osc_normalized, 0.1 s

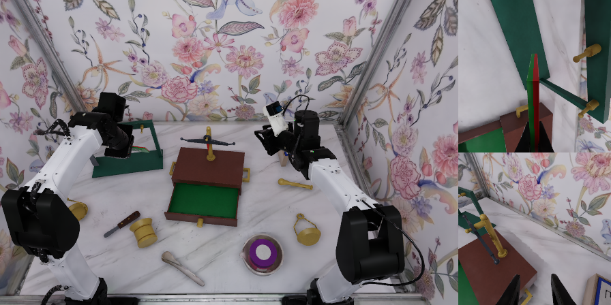R 457 -159 253, 74 57 -36, 61 -79 0, 32. L 435 272 205, 47 6 -88, 88 -11 47, 6. Camera -144 -53 865, 64 0 -77, -1 -100 0

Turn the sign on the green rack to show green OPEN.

[0.000, 0.000, 0.000, 0.000, 0.000, 0.000, 0.31, 0.051, 0.007, -0.005, -0.027, 0.002, 0.059, 1.00]
